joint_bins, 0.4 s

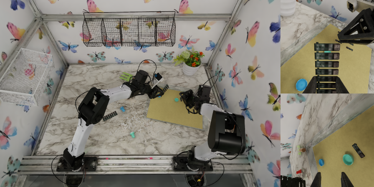R joints -10 87 39 4 -26 49, 379 -295 94, 72 33 -61, -41 -52 -75, 30. L joints -40 133 98 0 35 3, 395 -158 111, 14 -87 -47, -92 -29 26, 31. Camera -142 -29 878, 57 0 -82, 0 -100 0

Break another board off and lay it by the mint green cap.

150 102 145 109 129 67 127 128 128 128 128 128 128 55
